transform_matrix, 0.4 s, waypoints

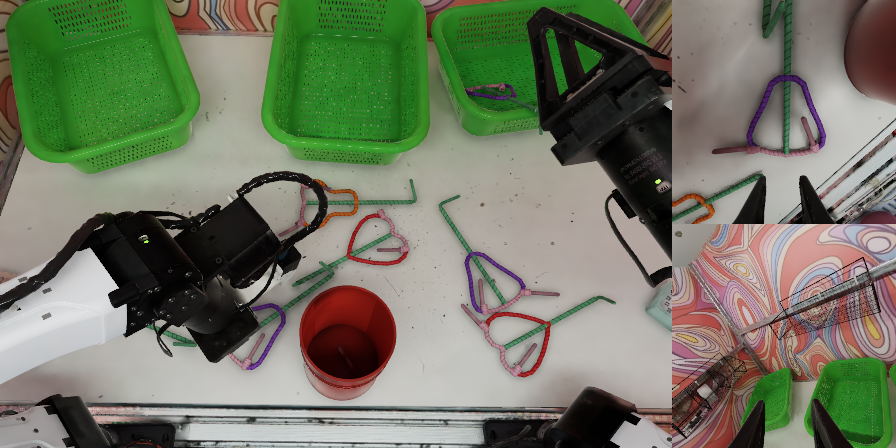R 251 -152 461, 90 42 10, 41 -78 -47, 33. L 149 129 88, 9 -9 -99, -79 -61 -2, 22. Camera -16 15 690, 45 -3 -89, -1 -100 3
right matrix: 0.122 0.410 0.904 0.251 -0.468 -0.779 0.417 -0.152 0.875 -0.474 0.097 0.461; gripper: 0.033
left matrix: 0.608 -0.788 0.093 0.149 -0.784 -0.615 -0.088 0.129 0.126 -0.019 -0.992 0.088; gripper: 0.022

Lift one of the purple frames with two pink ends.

right matrix: 0.080 0.433 0.898 0.231 -0.573 -0.717 0.397 -0.165 0.815 -0.547 0.191 0.476; gripper: 0.034
left matrix: 0.596 -0.800 0.063 0.143 -0.797 -0.599 -0.079 0.134 0.101 -0.003 -0.995 0.066
